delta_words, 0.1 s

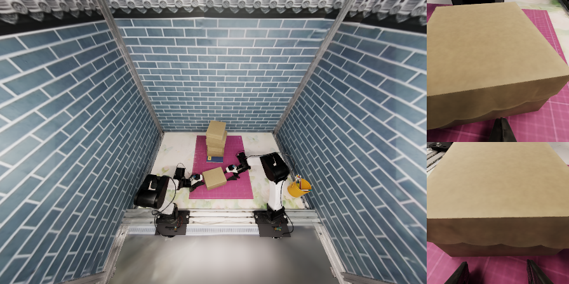R 107 863 386, -85 44 -29, -32 0 95, 56. L -72 855 326, 90 42 13, 15 -1 -99, 2. Camera 884, 1 76 64, 100 -1 0

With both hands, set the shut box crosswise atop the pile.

R left 15 up 8 near 4 tipaway 1 cw 1 tipleft 1 open 1 L right 9 down 3 away 12 tipaway 1 ccw 1 tipleft 1 close 1
